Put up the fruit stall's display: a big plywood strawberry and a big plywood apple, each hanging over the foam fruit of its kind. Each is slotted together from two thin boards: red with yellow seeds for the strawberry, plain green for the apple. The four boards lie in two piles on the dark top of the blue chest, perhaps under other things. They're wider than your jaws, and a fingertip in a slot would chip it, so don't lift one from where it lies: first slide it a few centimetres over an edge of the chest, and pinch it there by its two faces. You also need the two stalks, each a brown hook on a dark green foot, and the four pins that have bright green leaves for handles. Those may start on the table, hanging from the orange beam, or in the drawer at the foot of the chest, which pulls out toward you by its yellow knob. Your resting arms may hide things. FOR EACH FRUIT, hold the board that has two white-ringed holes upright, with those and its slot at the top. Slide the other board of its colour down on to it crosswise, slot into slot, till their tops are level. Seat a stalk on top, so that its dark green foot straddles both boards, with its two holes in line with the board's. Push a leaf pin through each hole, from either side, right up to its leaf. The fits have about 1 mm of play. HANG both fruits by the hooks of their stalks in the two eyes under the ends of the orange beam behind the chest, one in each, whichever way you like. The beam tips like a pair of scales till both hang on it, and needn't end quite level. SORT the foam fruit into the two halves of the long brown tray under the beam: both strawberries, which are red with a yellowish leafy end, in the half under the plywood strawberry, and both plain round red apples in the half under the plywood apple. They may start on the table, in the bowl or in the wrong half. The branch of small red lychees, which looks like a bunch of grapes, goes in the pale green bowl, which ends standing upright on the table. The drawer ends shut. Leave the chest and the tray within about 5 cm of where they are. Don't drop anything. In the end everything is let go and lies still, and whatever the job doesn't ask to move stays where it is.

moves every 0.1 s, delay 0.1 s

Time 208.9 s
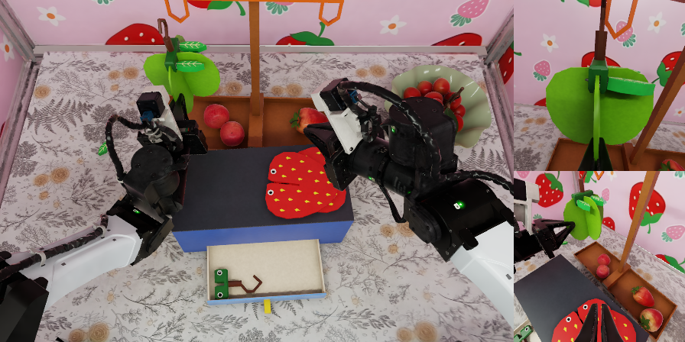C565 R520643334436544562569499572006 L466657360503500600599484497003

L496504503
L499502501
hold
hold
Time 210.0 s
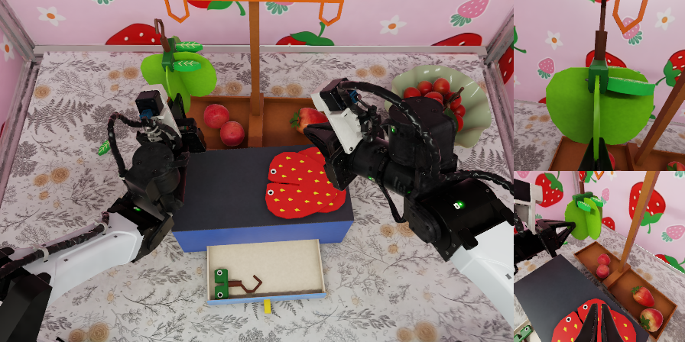C565 R520643334436544562569499572006 L465658360500502600599484500003

L500499528
L500498529
L502499529
L505499528
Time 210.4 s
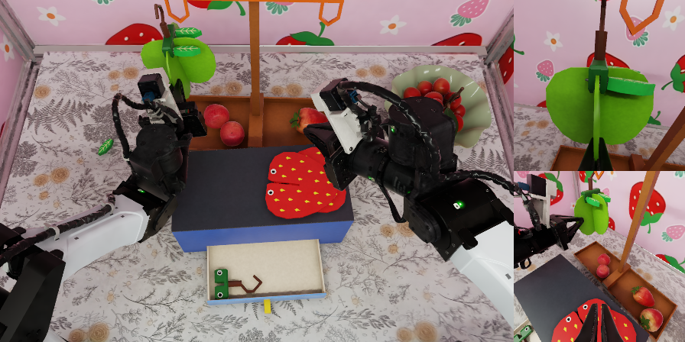C565 R520643334436544562569499572006 L464658369498501600599484502003

L512500520499503501498
L518500512499503501498
L522500504
L524500500
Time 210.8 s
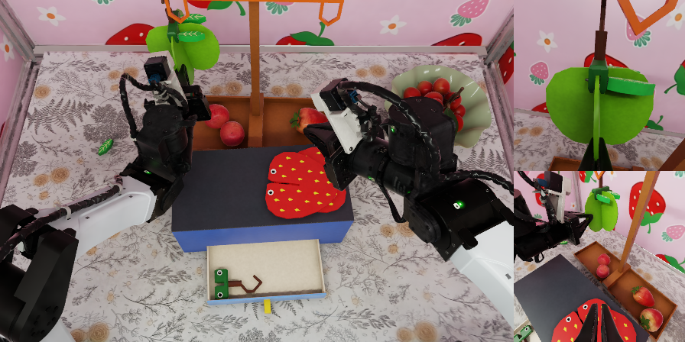C565 R520643334436544562569499572006 L467657376499502600599484501003

L518501498
L510501499
L502501494
L500500489
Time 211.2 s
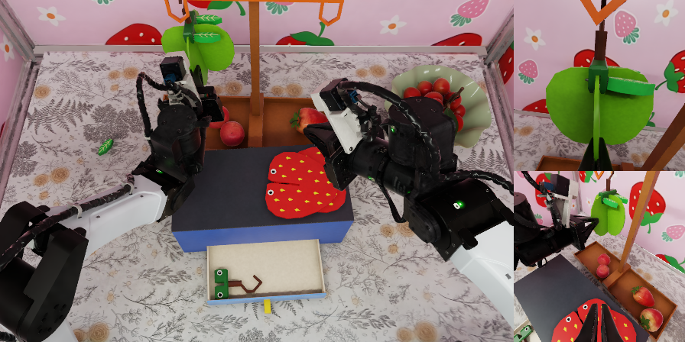C565 R520643334436544562569499572006 L472658376502502600599484499003

L499501484
L500501479
L499498477
L498490478504500498498
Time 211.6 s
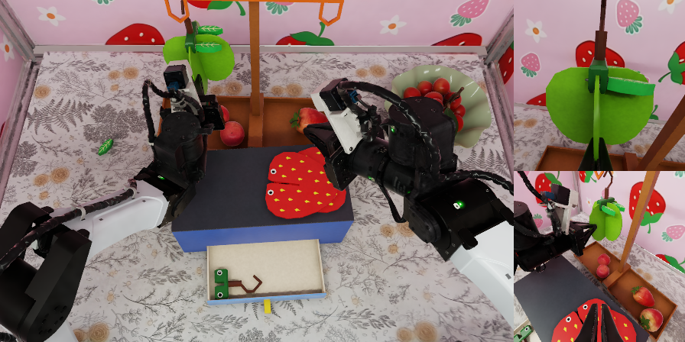C565 R520643334436544562569499572006 L473664372501507600599487500003

L497488482505500497498
L497490486505500496498
L498494490505500497498
L499497492505500498498
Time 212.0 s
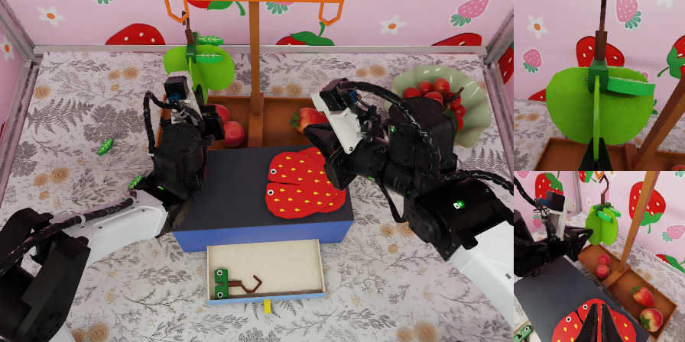C565 R520643334436544562569499572006 L472665370501507600599487500003

L500501494505500500498
L501506495504500502498
L501509495503500503498
L498510495502500506498
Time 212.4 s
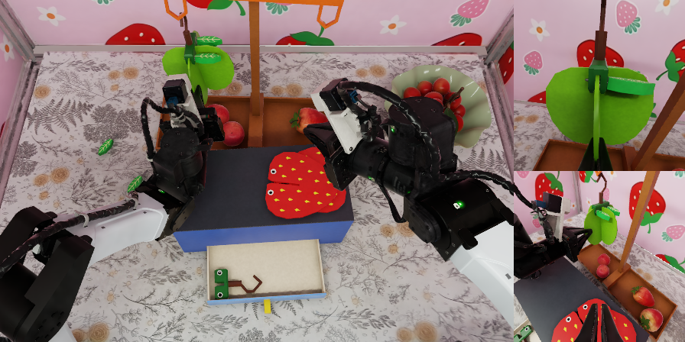C565 R520643334436544562569499572006 L472665369501503600599486500003

L495507495502501508498
L494504495502501508498
L492504496502501509498
L492504496501501510498
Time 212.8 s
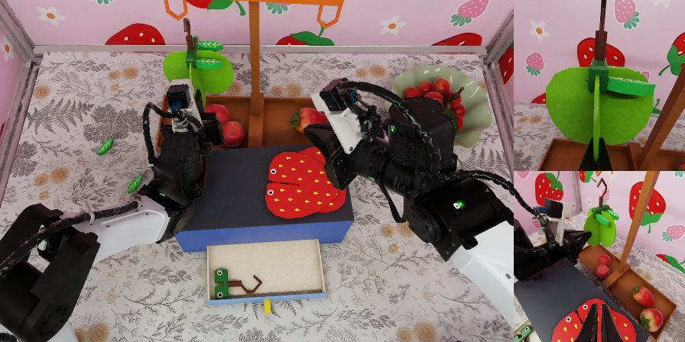C565 R520643334436544562569499572006 L472667368501503600600493500003

L491504497501501510498
L494503497501501508498
L497501496502502505498
L499500496502502503498
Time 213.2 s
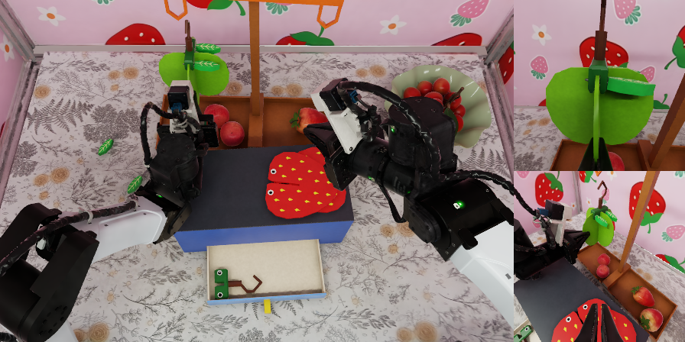C565 R520643334436544562569499572006 L470668369500503600600500500003

L499501496
L498501496
L498501496
L499501497
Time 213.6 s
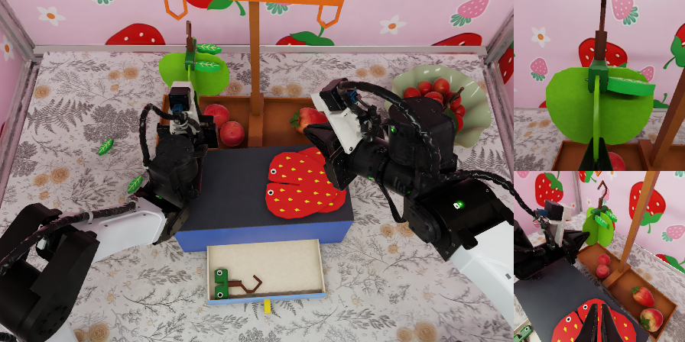C565 R520643334436544562569499572006 L470668368501503600600501499003

L499498499
L500496499
L500498499
hold
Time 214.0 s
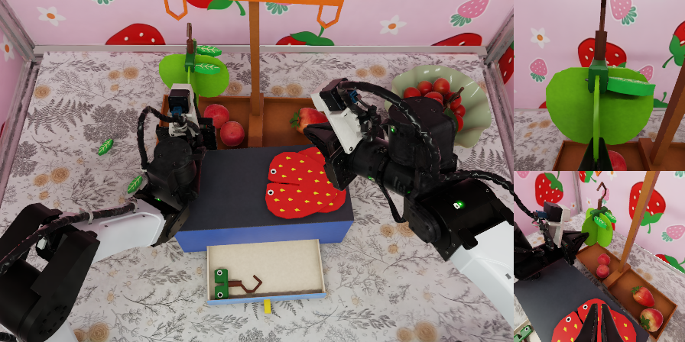C565 R520643334436544562569499572006 L470668368502502600600502498003

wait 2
L500499508500500499498
L501499516500500498498
L501497524500500497498
L503497529500500496498
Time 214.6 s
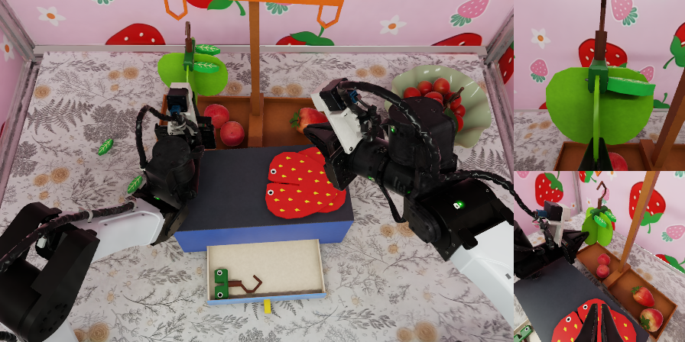C565 R520643334436544562569499572006 L469667370501501600600501499003

L504492523499500495498
L504488515498501495498
L504483507497501494498
L503478503497501494498
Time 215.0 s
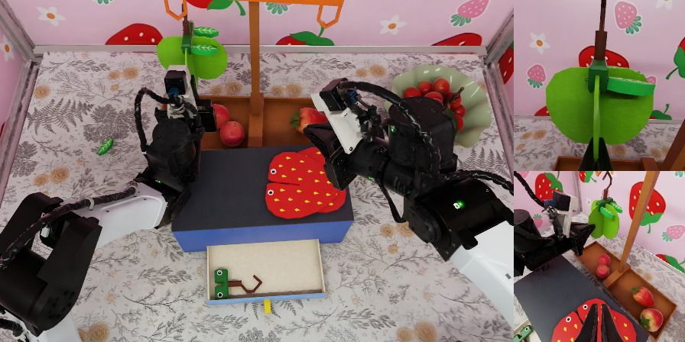C565 R520643334436544562569499572006 L469664376501500600600497499003

L503474498498500494498
L503469494500500494498
L503473495501500495498
L501481497501499496498
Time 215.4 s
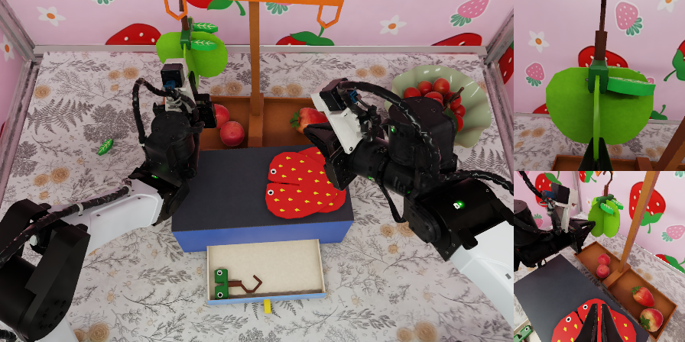C565 R520643334436544562569499572006 L469660375501502600600494499003

L502487499
L502489500
L502488500
L502488500
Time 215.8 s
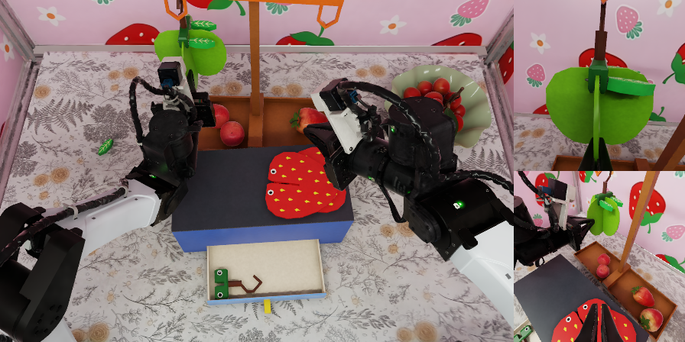C565 R520643334436544562569499572006 L469660375501503600600493499003

L502488500
L502489499
L501492499
L500497500
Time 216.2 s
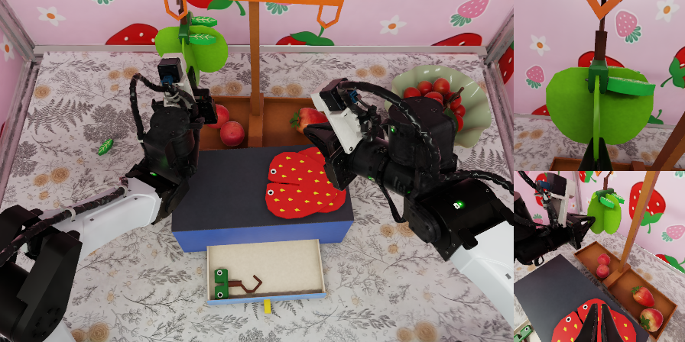C565 R520643334436544562569499572006 L470657375501501600600491499003

hold
hold
hold
hold
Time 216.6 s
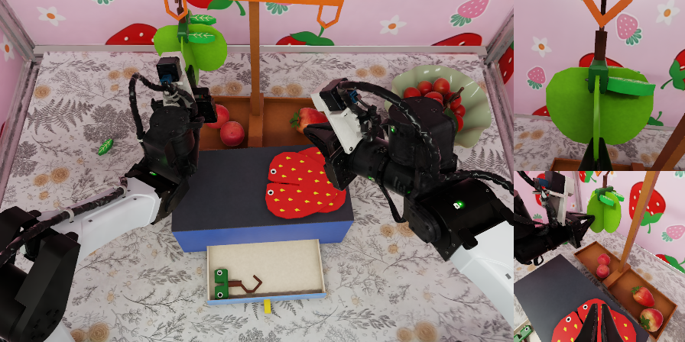C565 R520643334436544562569499572006 L469656374500501600600491500003

hold
L500501497
L500500494
L500501492
L500501489499501500498
L500504487
L499508486
L499511489497500502498
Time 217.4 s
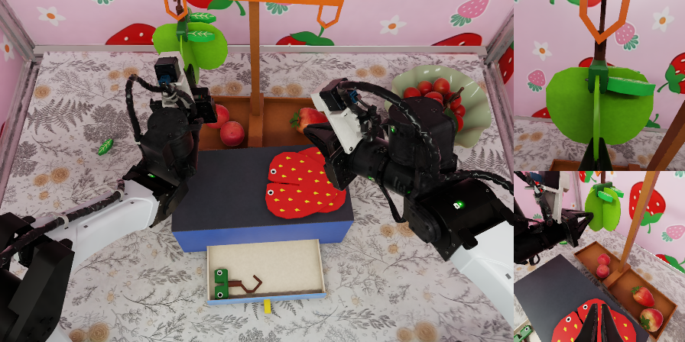C565 R520643334436544562569499572006 L470653372501500600599490499003

L499513490497500502498
L499514490497500502498
L499515488497500502498
L499514487
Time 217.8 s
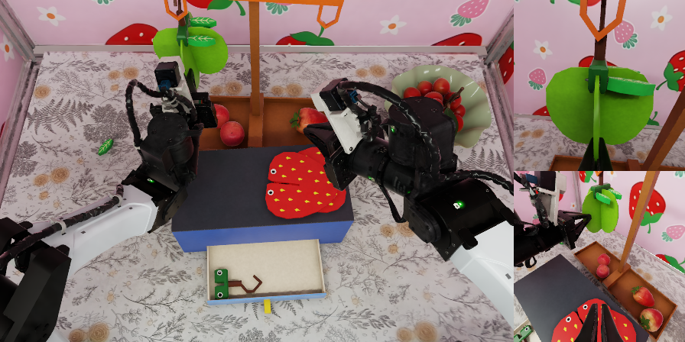C565 R520643334436544562569499572006 L470655370501501600600491499003

L499511490
L498509492
L498506493
L498506493
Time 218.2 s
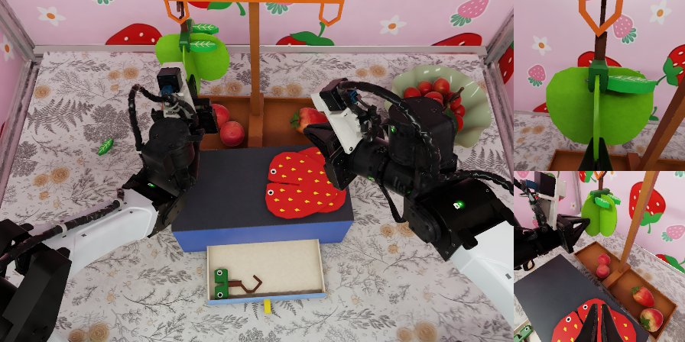C565 R520643334436544562569499572006 L470656369502502600600491499003

L498505493
L498505494
L498504495
L497502498
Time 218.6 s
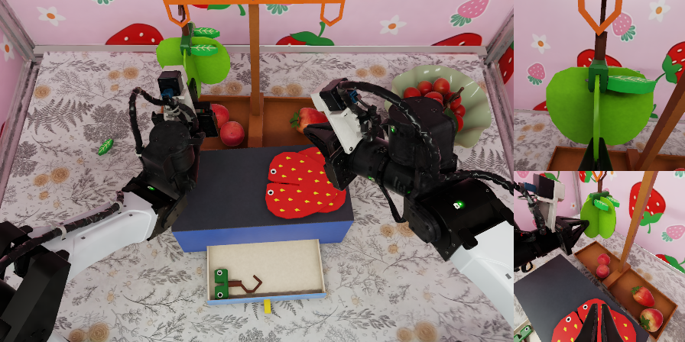C565 R520643334436544562569499572006 L471658368502503600600492498003

L497500499
L498497500
L499495501
L501497501
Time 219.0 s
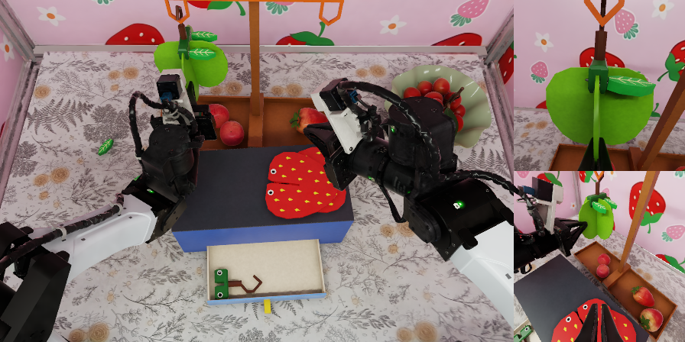C565 R520643334436544562569499572006 L470658367501503600600492500003

L502499501
L502501501
L501501501
L501501501
L501501501
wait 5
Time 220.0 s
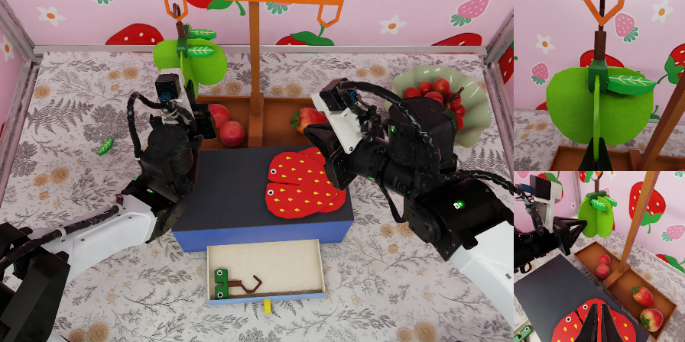C565 R520643334436544562569499572006 L470657367501502600600491499003

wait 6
L500505502
L500510502
L501514502
L503518503
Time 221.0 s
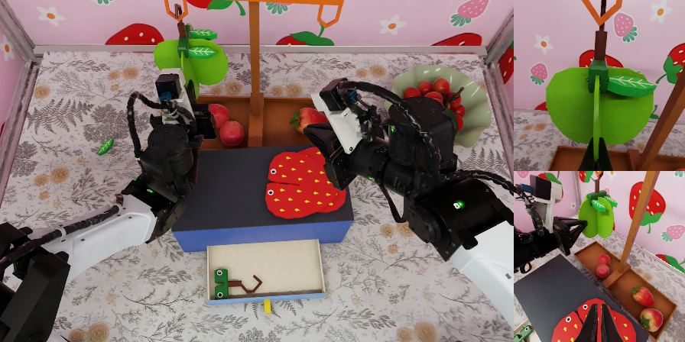C565 R520643334436544562569499572006 L470657367501502600600491499003

L504522502
L505524501
L504523500
L504523499
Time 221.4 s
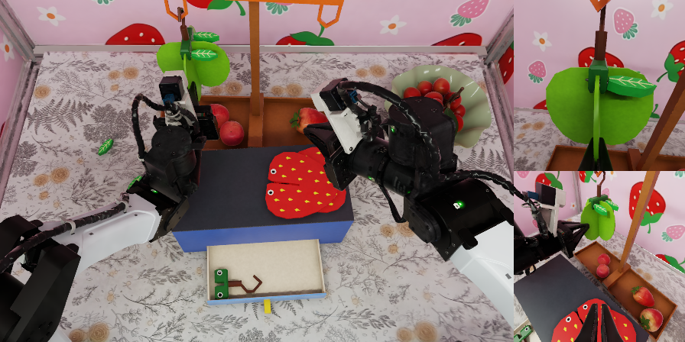C565 R520643334436544562569499572006 L471661368501502600600491499003

L503522498
L500521498499499504498
L496521497499499507498
L493521498499499510498
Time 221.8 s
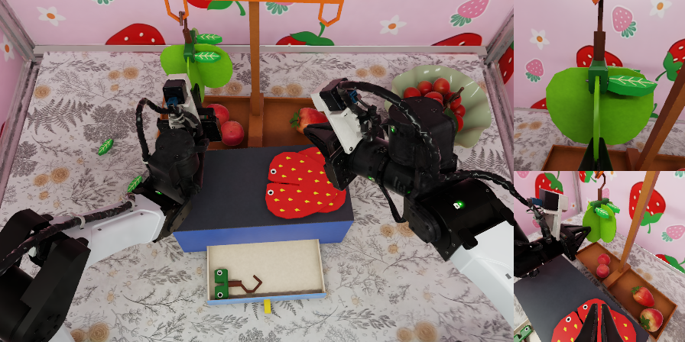C565 R520643334436544562569499572006 L472662368502501600600492498003

L491521498498499511498
L493520498498499509498
L495518499498499507498
L496517499498500505498
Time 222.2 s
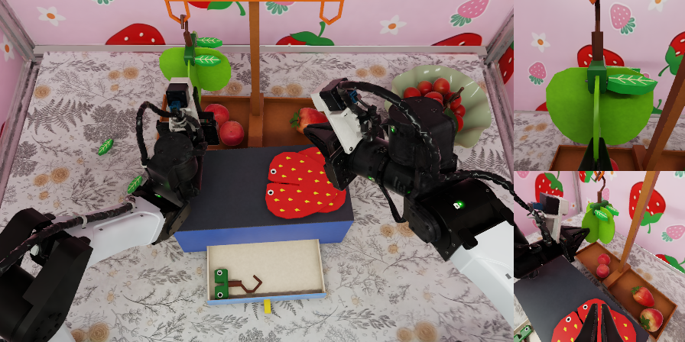C565 R520643334436544562569499572006 L471663368502500600600498498003

L497516499498500504498
L497517499498500503498
L497517499498500503498
L498515499498500502498
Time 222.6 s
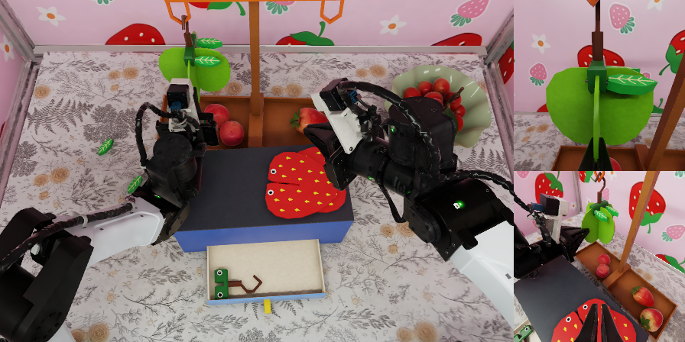C565 R520643334436544562569499572006 L470665368502501600600500498003

L499509499
L500502499
hold
hold
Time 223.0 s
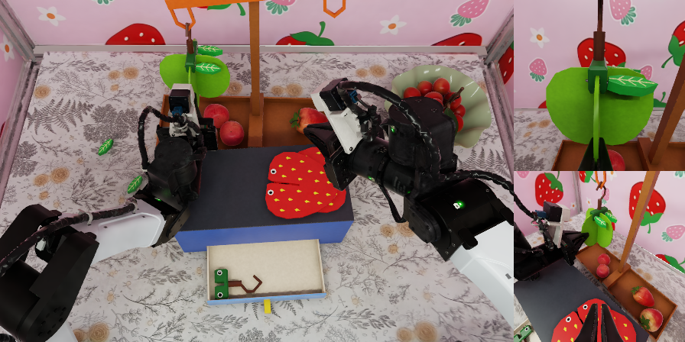C565 R520643334436544562569499572006 L470668368502502600600501498003

hold
hold
hold
R500507503502497493507 L500500500500499500528
R500513506503493487507 L500500500500499500528
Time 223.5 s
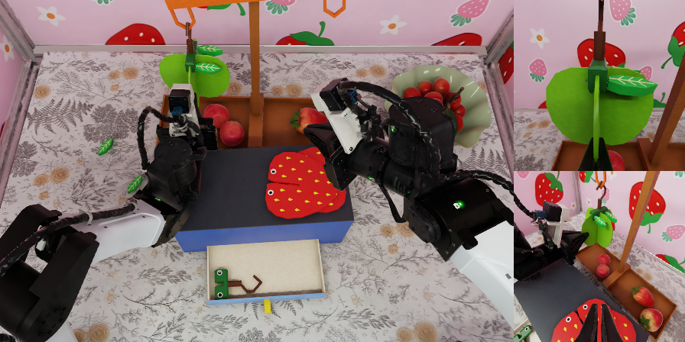C565 R520643334436545562569498573008 L470667368502501600600501498010

R501519509503490481500 L500501500499500500520
R502522509503488478500 L500503500
R502523507503486476500 L500502486
R502524505503485475500 L499500471
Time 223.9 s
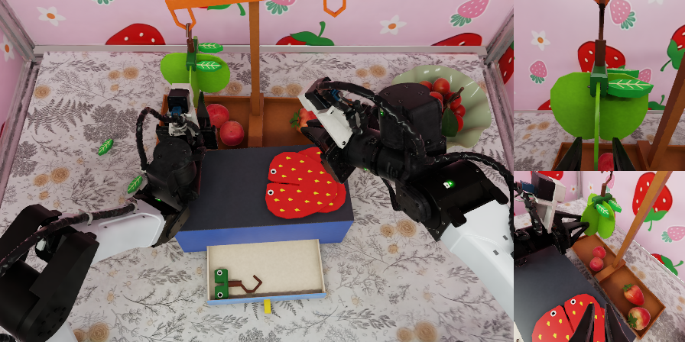C565 R520648339440555558560483578012 L470667367502501600600501498030

R503524504503485475500 L496496459498500503500
R504526504503485475500 L496486454499502504500
R505526504503486474500 L491481459499505509500
R505526505503486474500 L486485463496507516500
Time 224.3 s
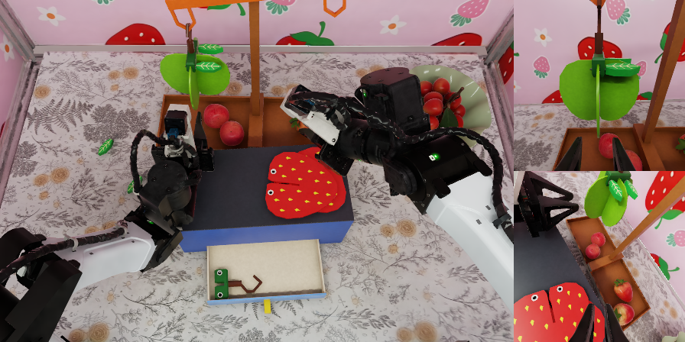C565 R520654342446566553543468584012 L468665354505502600600504495030

R505526505503486474500 L485492468493509522500
R506527504502486474500 L487497470491512525500
R504527503502485474500 L487503471489513527500
R503527502502485474500 L487509470487514528500
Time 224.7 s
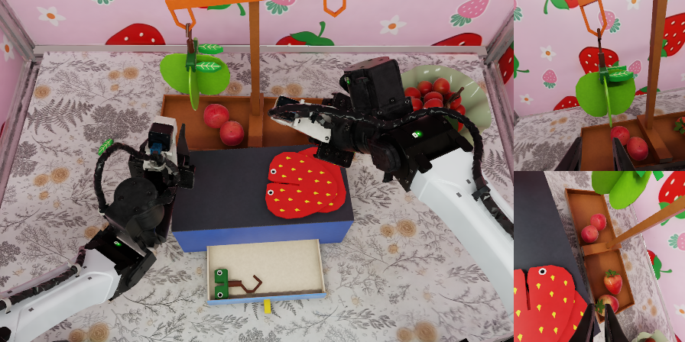C565 R522661346457575550524456587012 L463657344512505599597521487030

R503526502502485473500 L489512469486515529500
R504526503501485473500 L489514468485515529500
R505526503501486473500 L489516467485516530500
R506526503501486473500 L488515467485516530500
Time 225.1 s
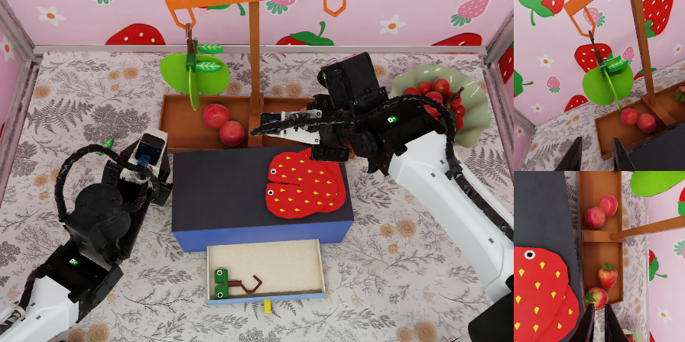C565 R521666349467582548503450587012 L458655337520514597589540476030

R507527502501486473500 L488510467486516529500
R506526503501486473500 L489503467487516527500
R506519500500490480500 L489500465488516527500
R505513497499493486500 L488501464487516526500
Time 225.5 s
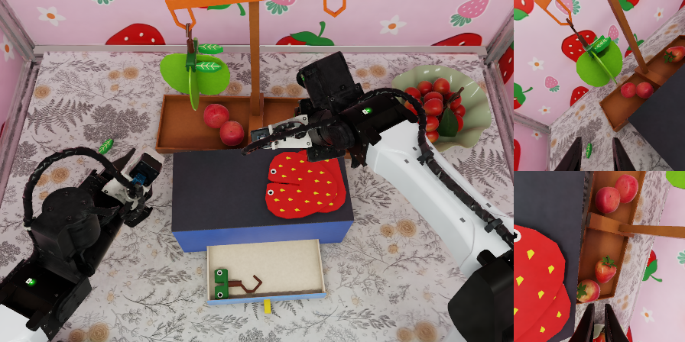C565 R521673352482586547479450584012 L453654327526531591569560460030

R505507494498496492500 L488504465487515525500
R503505494498498495500 L489505468488514523500
R502505493497498496500 L491506471489512519500
R502505493497499496500 L495506478492509513500
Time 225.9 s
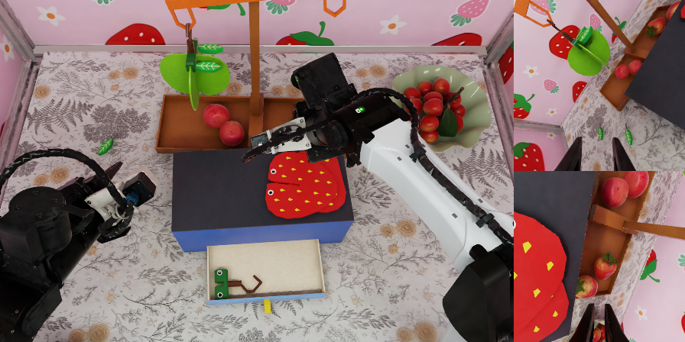C565 R522674352485587547475450583012 L448653320528544585549570448030

R501505494497499497500 L496504481493508511500
R500504496 L496501483494507509500
R501504497 L495496484496506508500
R501502499 L495495485497505507500
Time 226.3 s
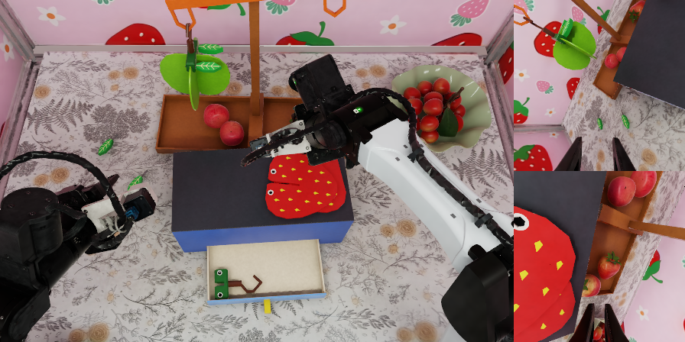C565 R523675351487588545473453584012 L447654316528552581539571441030

L496496485497505506500
L496496485496505506500
L496495486497505505500
L497495489497504504500
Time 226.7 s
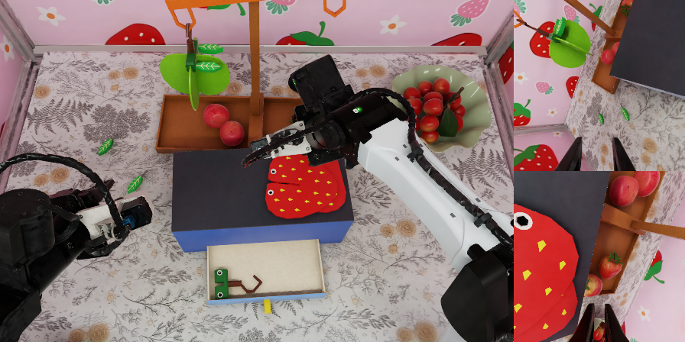C565 R523675351487588545472453584012 L446654313527555579532572439030

L499497491498503502500
L500497493
L501496494
L501496495
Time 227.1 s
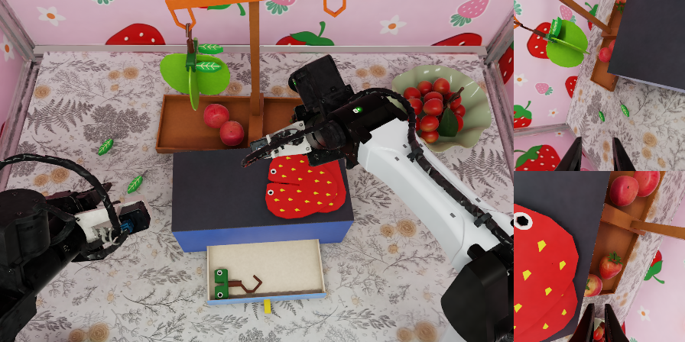C565 R523675351487588545472453584012 L445654312527556578529573438030

L501496495
L501496496
L500498497
L500499498
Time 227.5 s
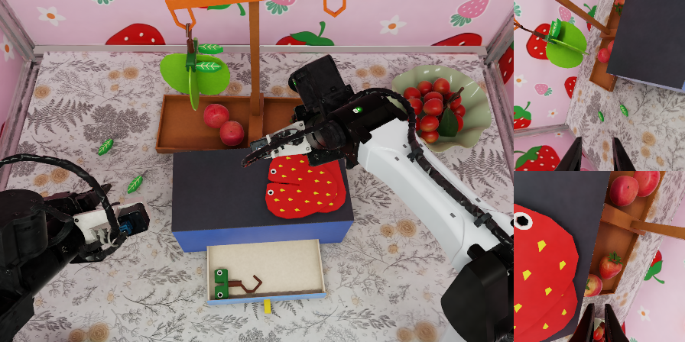C565 R523675351487588545472453584012 L445653311528557577528572437030

hold
hold
hold
hold
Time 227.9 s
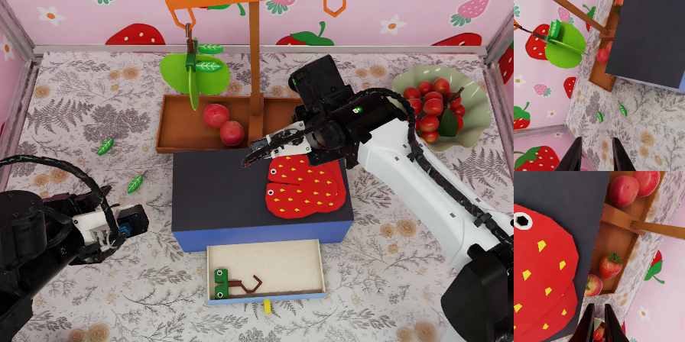C565 R523675351487588545472453584012 L445653311529557577528572436030

R499503500
R499506500
R499509500
R499512499
R500515498
R500515498
R499514499
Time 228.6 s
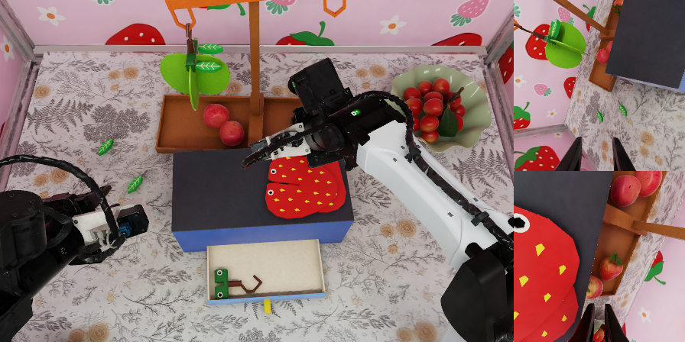C565 R523677351487588545472453584012 L445653311529557577528572436030

R499513499
R499511498
R499509498
R499507498
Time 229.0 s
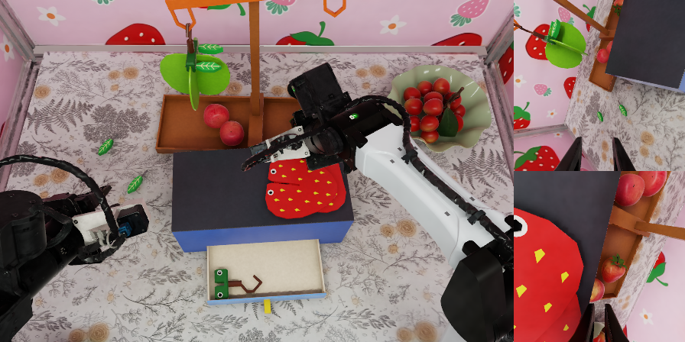C565 R523679351487588545472453584012 L445653311529557577528572436030

R499506498
R500507498
R500507497
R500506497
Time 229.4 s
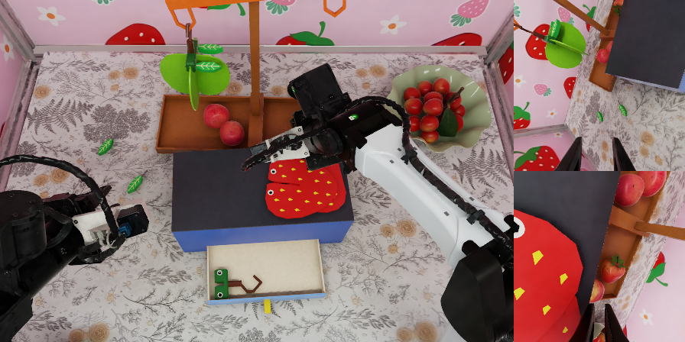C565 R523680351487588545472453584012 L445653311529557577528572436030

R499503498
hold
hold
hold
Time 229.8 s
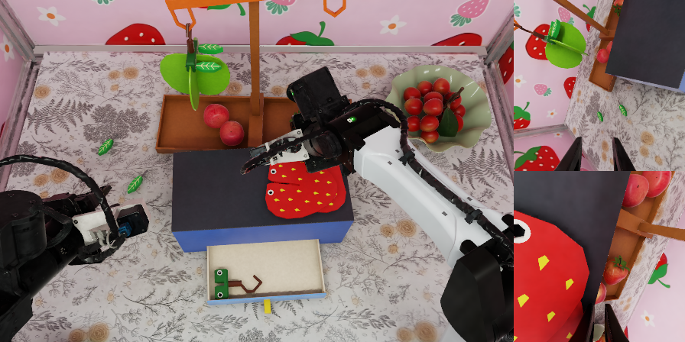C565 R522681351487588545472453584012 L445653311529557577528572436030

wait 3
R501501499
R501503499
R502504496
R502505493
R503505490
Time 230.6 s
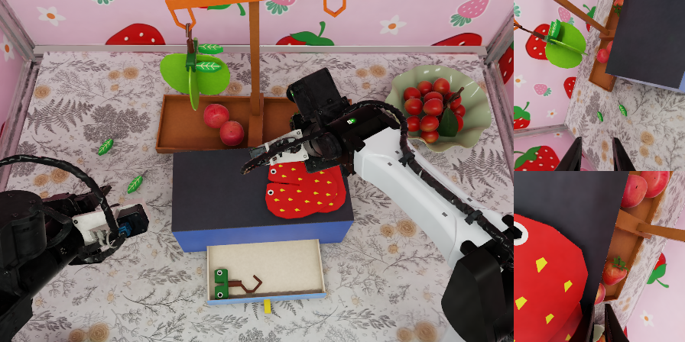C565 R522681351486587547472451583012 L445653311529557577529572436030

R503505488
R503505485
R504506482496500499500
R504506478496500499500
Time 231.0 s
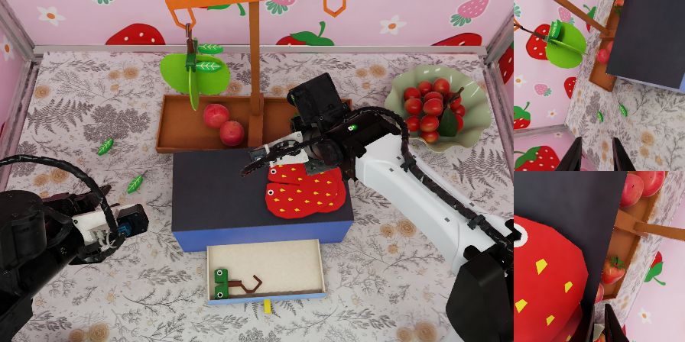C565 R522681351486586549473449582012 L445653311529557577529572437030

R504506475495499498500
R504506473495499498500
R505506473494499498500
R506506477494500498500
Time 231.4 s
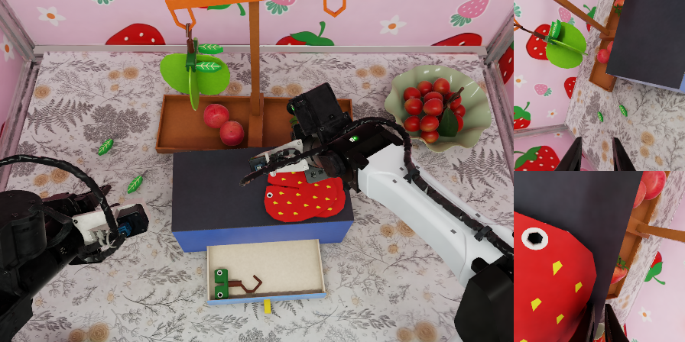C565 R522681346486585550473448581012 L445653311529557577529572437030

R506506479494500498500
R506506479494500498500
R506506478494500498500
R506506478494500498500
